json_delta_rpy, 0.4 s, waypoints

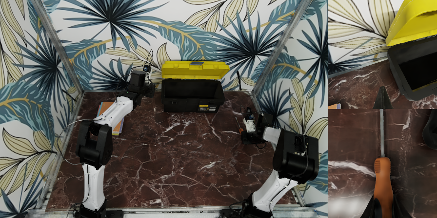R 377 -408 16, 43 2 -90, 2 -100 -1, 27. L 581 106 219, 82 -29 -49, -33 -94 0, 0. Camera -116 48 897, 62 -2 -78, -1 -100 1

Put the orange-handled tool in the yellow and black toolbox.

{"right": {"position": {"x": 12.8, "y": 31.0, "z": 120.7}, "rotation": {"roll": -3.2, "pitch": -1.8, "yaw": 6.2}, "grip": 0.00}, "left": {"position": {"x": 0.0, "y": 0.0, "z": 0.1}}}
